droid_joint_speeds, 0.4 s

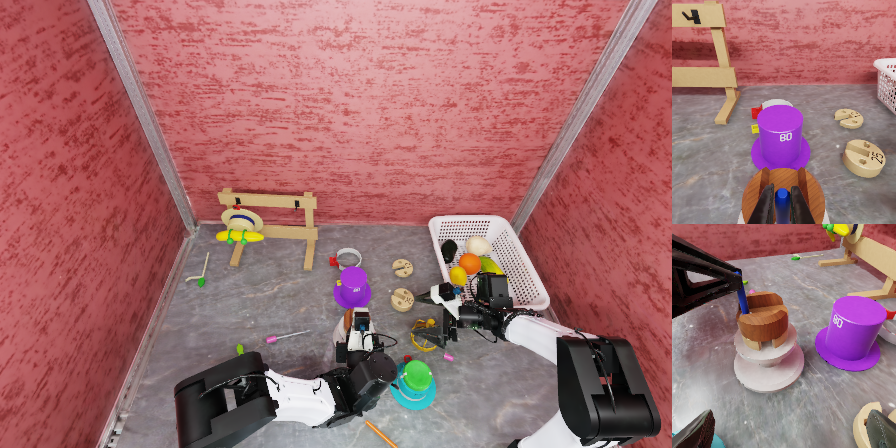R joints 1 95 46 -6 -68 -52, 323 -143 132, 20 93 -31, 98 -21 -1, 87. L joints -66 100 43 35 -64 -21, 291 12 155, 99 -1 -17, -1 -100 1, 8. Camera -97 72 888, 69 0 -72, 1 -100 2

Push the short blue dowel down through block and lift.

[0.00, 0.00, 0.00, 0.00, 0.00, 0.00, 0.03, -0.01, 0.00, 0.00, -0.01, -0.01, -0.01, 1.00]
